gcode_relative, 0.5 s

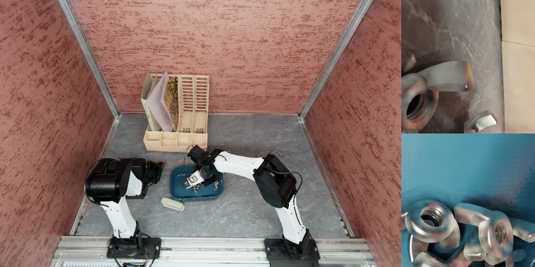R 290 42 23, 15 17 -97, 84 50 22, 11. L 369 247 17, 78 -37 -51, 46 -20 86, 8. Camera -135 51 896, 63 0 -78, 1 -100 0

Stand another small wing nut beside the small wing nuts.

T1 G91 G1 X0.6 Y1.6 Z0.1 A0.2 B-0.2 C0.0 S0.0
T2 G91 G1 X1.3 Y0.3 Z1.1 A0.0 B0.0 C0.0 S4.0
